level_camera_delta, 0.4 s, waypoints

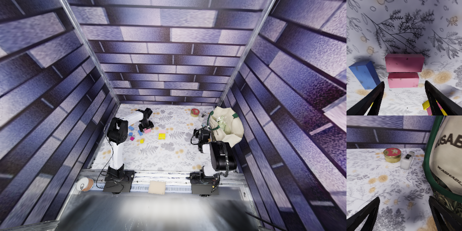R 270 815 489, 19 43 88, 98 -7 -18, 94. L -230 866 517, 1 100 1, 90 -1 44, 80. Camera 894, 1 78 63, 100 -2 0

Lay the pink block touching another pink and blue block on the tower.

R500500500500500500500 L500511499498501501499
